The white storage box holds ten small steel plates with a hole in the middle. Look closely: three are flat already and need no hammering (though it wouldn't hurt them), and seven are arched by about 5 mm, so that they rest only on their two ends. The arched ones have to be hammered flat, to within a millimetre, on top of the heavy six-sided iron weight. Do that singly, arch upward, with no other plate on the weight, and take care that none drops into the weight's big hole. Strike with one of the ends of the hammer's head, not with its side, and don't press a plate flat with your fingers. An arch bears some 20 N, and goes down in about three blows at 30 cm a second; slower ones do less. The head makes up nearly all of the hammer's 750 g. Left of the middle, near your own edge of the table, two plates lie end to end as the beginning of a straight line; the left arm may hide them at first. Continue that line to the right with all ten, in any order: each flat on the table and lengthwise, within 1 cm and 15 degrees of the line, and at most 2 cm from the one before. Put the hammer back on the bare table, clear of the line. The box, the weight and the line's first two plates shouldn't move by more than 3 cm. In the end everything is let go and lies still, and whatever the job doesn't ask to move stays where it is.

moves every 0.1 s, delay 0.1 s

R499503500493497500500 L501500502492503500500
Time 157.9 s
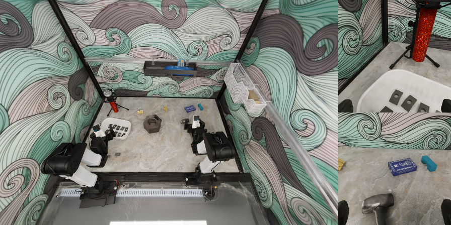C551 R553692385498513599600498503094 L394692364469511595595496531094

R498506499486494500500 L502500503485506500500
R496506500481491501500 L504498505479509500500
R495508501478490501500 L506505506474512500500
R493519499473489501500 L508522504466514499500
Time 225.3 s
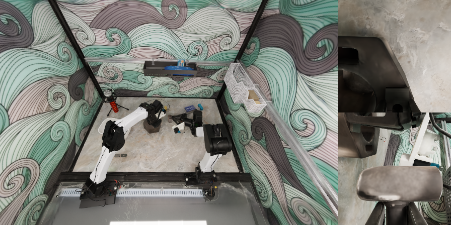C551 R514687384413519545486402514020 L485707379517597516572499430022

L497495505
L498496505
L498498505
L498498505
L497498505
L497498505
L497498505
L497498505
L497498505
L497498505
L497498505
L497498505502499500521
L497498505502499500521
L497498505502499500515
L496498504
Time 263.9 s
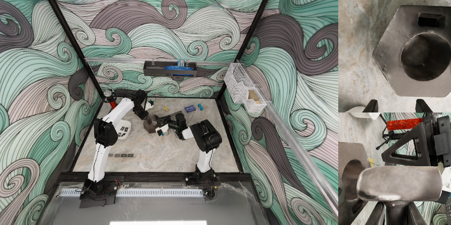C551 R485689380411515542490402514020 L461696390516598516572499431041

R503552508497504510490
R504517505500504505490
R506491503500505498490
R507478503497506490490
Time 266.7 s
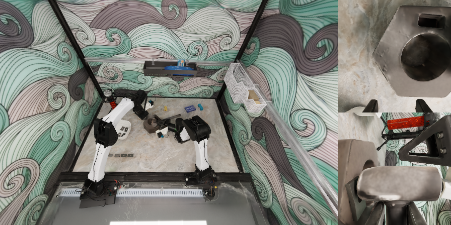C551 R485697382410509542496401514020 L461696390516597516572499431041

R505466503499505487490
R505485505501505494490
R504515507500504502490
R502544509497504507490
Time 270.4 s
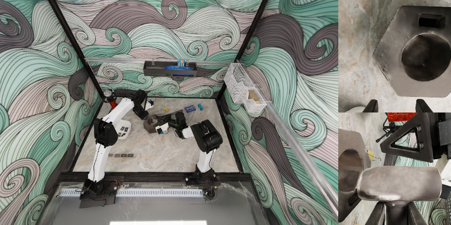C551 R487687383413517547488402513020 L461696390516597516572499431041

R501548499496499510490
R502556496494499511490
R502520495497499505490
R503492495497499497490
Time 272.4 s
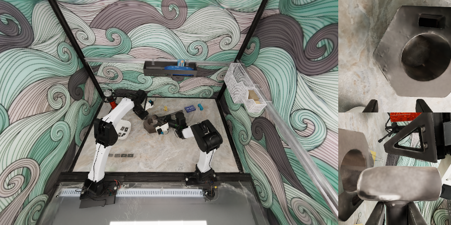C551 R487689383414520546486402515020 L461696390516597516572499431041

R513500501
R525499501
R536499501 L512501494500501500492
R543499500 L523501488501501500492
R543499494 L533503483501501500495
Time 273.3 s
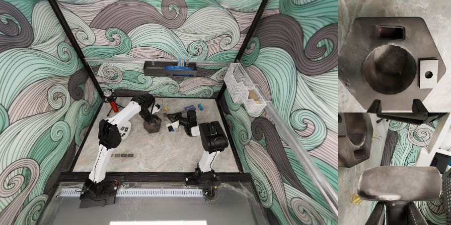C551 R507686388415518550487402512020 L475699383516598515570499428034

R520505484496495499490 L517496490
R517505485496496499490 L513495491
R514505485496497499490 L512499491501500499500
R510506484495496500490 L509502493
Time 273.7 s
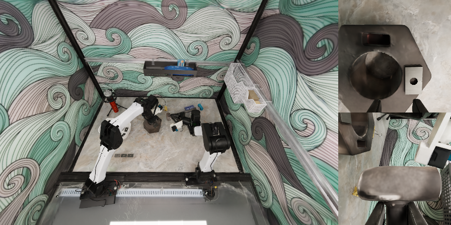C551 R513686388415518550486402511020 L479699381516598516570500429034

R510506485495496500490 L506503494
R510506485495496500490 L506501495
R510506486495497500490 L507500495503500499500
R509504486495496501490 L508498495503501499500
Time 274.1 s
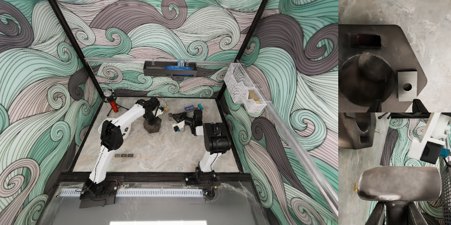C551 R516686388415518549485402511020 L480703380515598514571499429034

R508504486495496501490 L508497495503501498500
R506504486495496501490 L507492497503500498500
R503503486495496501490 L504491498503500498500
R500503486495496501490 L503488498503500498500
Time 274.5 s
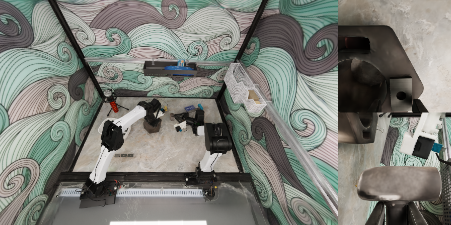C551 R519687388415518549485402511020 L481705379515598515570500429034

R499502486495496501490 L502488498503500498500
R499502487495497501490 L501489497
R499502487495497501490 L501488497
R500503488496497501490 L502487498
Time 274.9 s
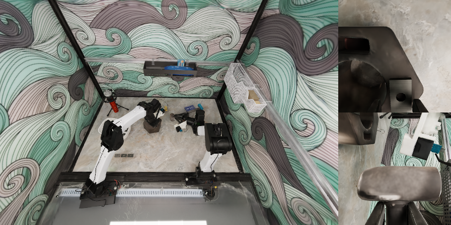C551 R518686387414518548485402511020 L481705379516598515570500429034

R500506490496498501490 L502491499
R500509493495499500490 L501497499
R500508496496500500490 L499502499
R500504499 L499504500
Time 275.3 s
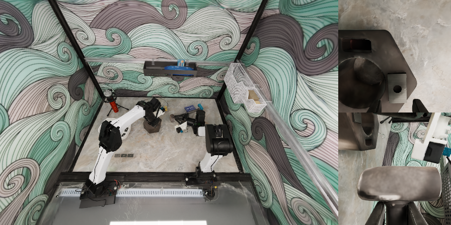C551 R518687384413519546486402515020 L482701379518597518570500429034

L499504500
L499504500
L499504500
L499503500
L499503500
L500503500
L499503500
L499503500
L500503500
L499503500
L499503500
L500503500
L500503500
L500502500
L500503500
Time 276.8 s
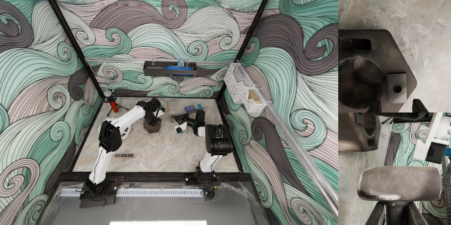C551 R518687384413519546486402515020 L482702379518597518570500429034

L501507501499499501500
L503510502
L504511503499498501500
L506508504
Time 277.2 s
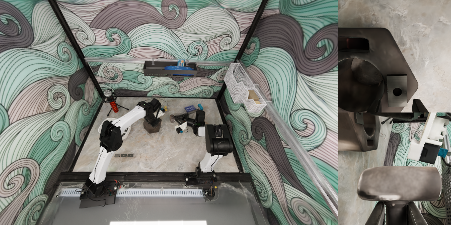C551 R518687384413519546486402514020 L482705379516598515571500429034

L506504504
L506502504
L506502503502499498500
L505503502
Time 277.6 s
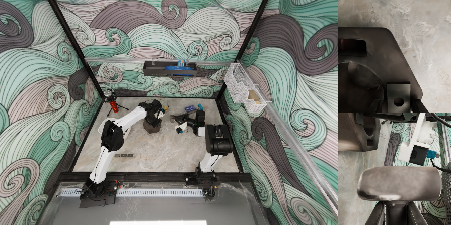C551 R518687384413519546486402514020 L483707380516597516571500430034

L504503500
L504502500
L504502500
L504502500
L504502500
L504502500
L504502500
L504502500
L503502500
L503502500501500500479
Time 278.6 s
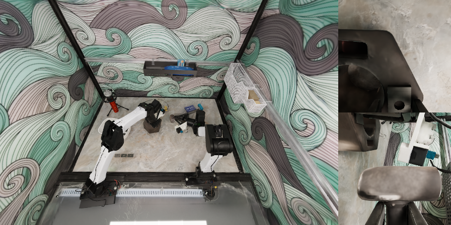C551 R518687384413519546486402515020 L483707380516597516572500431034

L503502500501501500479
L502502499500501500488
L502502498500501500492
L502502498500501500492
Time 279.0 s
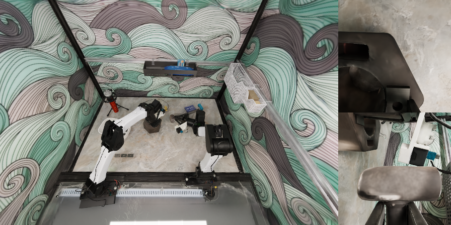C551 R518687384413519546486402515020 L483707380516597517572501431022

L502502498500501500492
L499490494500505500490
L496477490500510500490
L490480478499514500490
L483483467499516499490
L478486459499518499490
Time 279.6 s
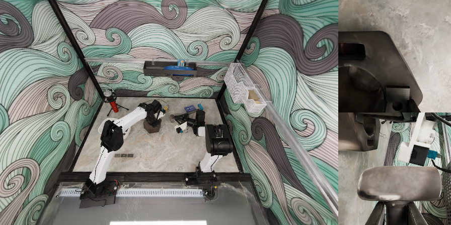C551 R518687384413519546486402515020 L481707376516598516567501426022

L478488461500518498490
L481491466502518497490
L481493468502518497490
L482492469502519496490
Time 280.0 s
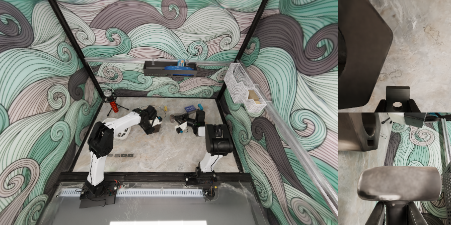C551 R518687384413519546486402515020 L472710361514599508554499416022

L485486473504519494490
L486484474505518493490
L484485474505518494490
L483488474504518494490
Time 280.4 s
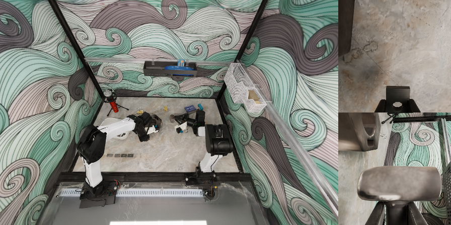C551 R518687384413519546486402515020 L466712350516599505540498408022

L483490473504518494490
L483492472503517495490
L483492471503517495490
L484494472503517495490
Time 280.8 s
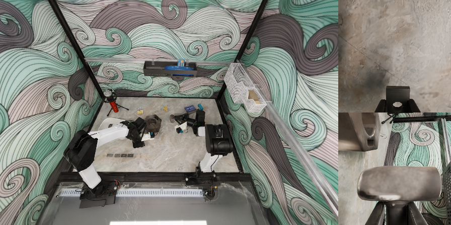C551 R518687384413519546486402515020 L459714339517598502525498403022

L483496472503517494490
L490494482503512494490
L493498487502513495490
L496502490502513495490
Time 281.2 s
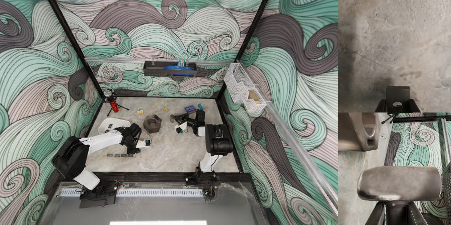C551 R518687384413519546486402515020 L454716331519598500513498401022

L494505488501513495490
L496500491501510495490
L500497497502507495490
L503497501503505494490
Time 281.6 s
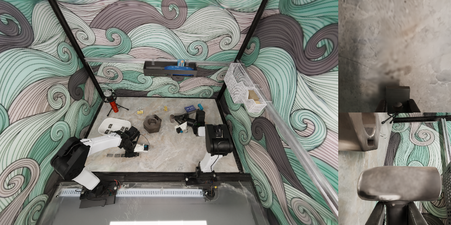C551 R518687384413519546486402515020 L451721327518598498504497400022

L503500500502504495490
L502500500502504495490
L502500501501503496490
L502501500501503496490
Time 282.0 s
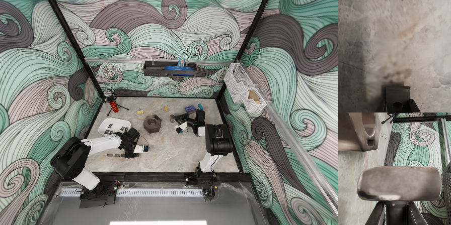C551 R518687384413519546486402515020 L451723327520598500501499400022

L501502499500502496490
L501502498499502497490
L501500499499502497490
L502498500499502497490
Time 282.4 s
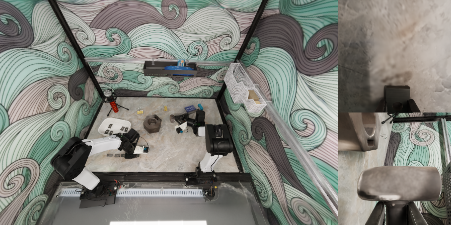C551 R518687384413519546486402515020 L451725327520598500500500400022

L501497499499502497490
L501497498498502497490
L500497498498501497490
L500497498498501498490
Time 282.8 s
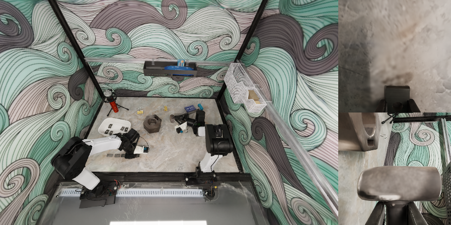C551 R518687384413519546486402515020 L452725327521598500500500400022

L500497498
L500497498
L500497498
L500498499
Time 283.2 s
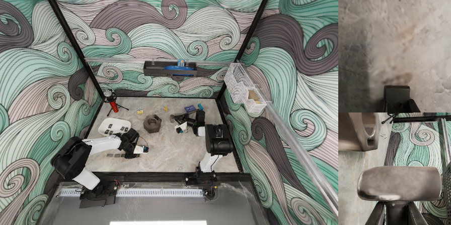C551 R518687384413519546486402515020 L452724327523597499499499400022

L500498500
L501498501
L501498502
L501498502
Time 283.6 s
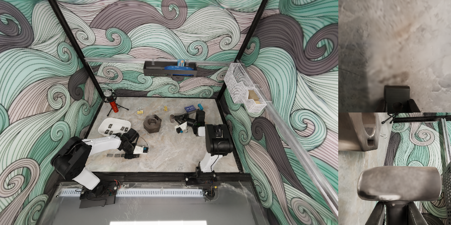C551 R518687384413519546486402515020 L452724326523597498499498400022

L501498502
L501498502
L501498502
L501498502
L501498502
L501498502
L501498502
L501498502
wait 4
L500500500500500500514
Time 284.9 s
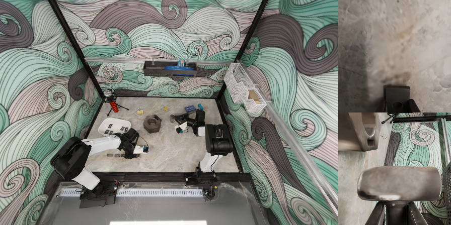C551 R518687384413519546486402515020 L452724327523597499499499400022

L500500500500500500514
L500500500500500500511
hold
hold
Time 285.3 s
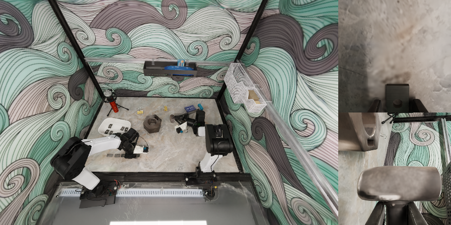C551 R518687384413519546486402515020 L452724327523597499499499400034

hold
L496484502500499500500
L494467505500497500500
L485464513501491500500
L476470518500486500500
L468483516498482502500
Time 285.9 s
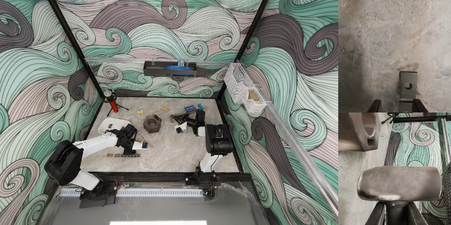C551 R518687384413519546486402515020 L450713333526597505506504400034

L467488516496481503500
L469486518498481502500
L469483522499481502500
L468483523500480502500
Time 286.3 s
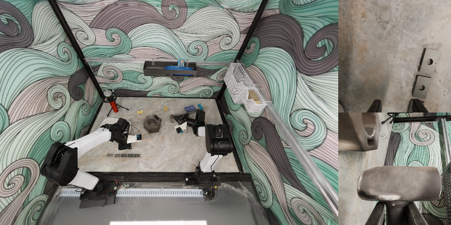C551 R518687384413519546486402515020 L440708340524597509525503403034

L468484523500480502500
L467488523500480502495
L466492523499480502495
L465498523498480502500
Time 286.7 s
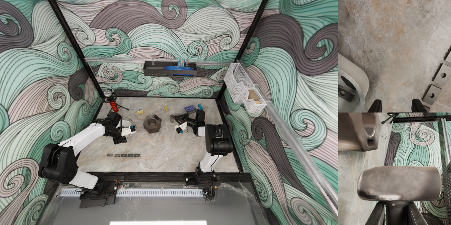C551 R518687384413519546486402515020 L430701348521596517544506410030

L464504523498480502500
L463508523498479501500
L463509523498479501500
L463507526499479501500
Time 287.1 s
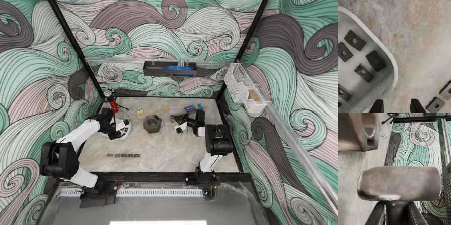C551 R518687384413519546486402515020 L419700355518596520562505421030

L464507528500480501500
L464507529501480501500
L463507529501479502500
L462507529501479502500
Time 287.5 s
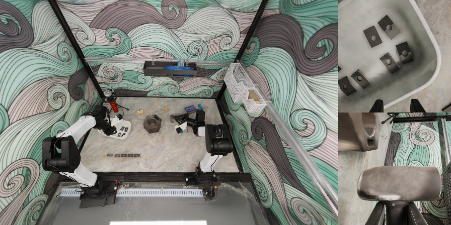C551 R518687384413519546486402515020 L408700363513596524576505435030

L462507529501479502500
L461508529501479501500
L461509529501478501500
L465515531501477501500
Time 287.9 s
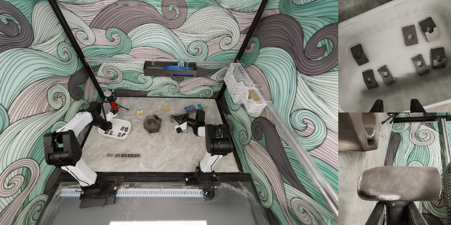C551 R518687384413519546486402515020 L397700372508596527587507452030

L468520532501476501500
L479519523500482501500
L484523520500484501500
L488524519501485502500
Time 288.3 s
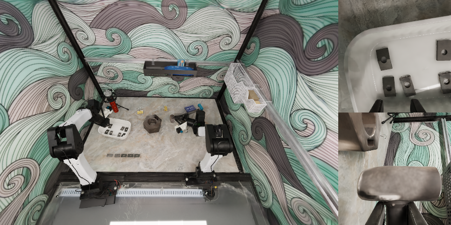C551 R518687384413519546486402515020 L391704379503596528594506468030

L489526521501485502500
L491522517501488502500
L492520514501490502500
L493518512502492502500
